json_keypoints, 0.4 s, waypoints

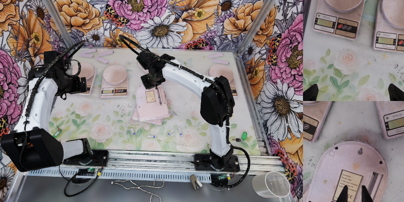R 348 17 139, 33 17 -93, 49 -87 1, 19. L 266 362 194, 40 8 -91, 21 -98 0, 93. Camera -167 -12 842, 51 2 -86, 4 -100 0
{"right": {"points": [309.4, -3.6, 251.0, 339.0, 33.6, 139.2, 358.0, 0.0, 139.6]}, "left": {"points": [217.9, 352.2, 303.6, 277.4, 306.8, 194.2, 254.1, 417.2, 193.9]}}

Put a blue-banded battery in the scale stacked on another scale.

{"right": {"points": [249.9, 12.5, 286.6, 282.8, 52.8, 176.7, 302.2, 18.4, 176.9]}, "left": {"points": [218.1, 352.1, 303.5, 277.6, 306.7, 193.9, 254.4, 417.3, 193.8]}}
